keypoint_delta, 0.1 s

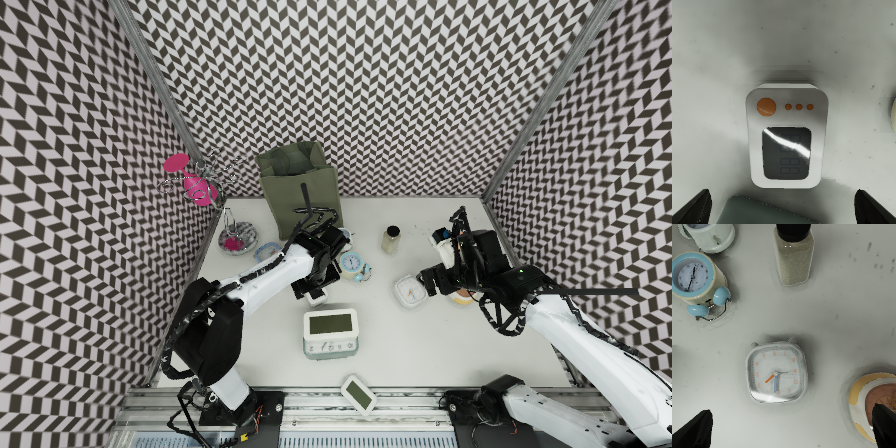R 258 610 327, -23 81 54, 92 1 39, 92. L -72 698 334, -10 98 18, 89 1 46, 83. Camera 794, -1 78 63, 100 1 0

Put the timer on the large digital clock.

R510497502500491523515490508 L500500500496500498504500502
